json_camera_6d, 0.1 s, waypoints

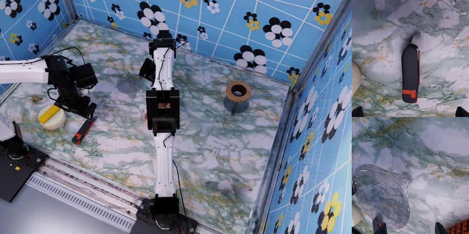R -114 -143 1141, -44 34 83, 84 48 25, 44. L -359 -13 1074, -1 54 84, 91 35 -21, 92. Camera 1011, 0 -53 -85
{"right": {"position": [-0.114, -0.143, 1.141], "rotation": [0.313, -0.812, 0.492, 0.841, 0.478, 0.253], "gripper": 0.044}, "left": {"position": [-0.359, -0.013, 1.074], "rotation": [0.405, -0.766, 0.499, 0.914, 0.348, -0.207], "gripper": 0.092}}

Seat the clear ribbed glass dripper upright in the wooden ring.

{"right": {"position": [-0.115, -0.138, 1.140], "rotation": [0.307, -0.802, 0.511, 0.840, 0.481, 0.250], "gripper": 0.043}, "left": {"position": [-0.359, -0.013, 1.074], "rotation": [0.401, -0.765, 0.504, 0.916, 0.346, -0.204], "gripper": 0.092}}
